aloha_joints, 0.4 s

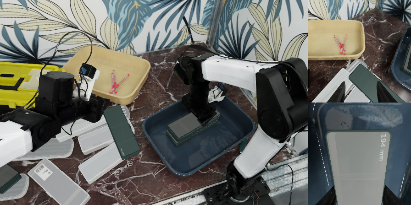R joints 11 90 61 -63 7 86, 252 -277 72, -2 -13 -99, -97 -25 6, 66. L joints -38 80 55 -8 3 0, 327 35 194, 61 -56 -56, -66 -75 4, 49. Camera -134 10 704, 61 -20 -77, -30 -95 1
[-0.663, 1.388, 0.962, -0.146, 0.055, -0.007, 0.52, 0.186, 1.565, 1.061, -1.105, 0.128, 1.501, 0.70]

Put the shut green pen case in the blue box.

[-0.664, 1.369, 0.958, -0.147, 0.047, -0.022, 0.51, 0.196, 1.567, 0.970, -0.960, 0.135, 1.516, 0.59]
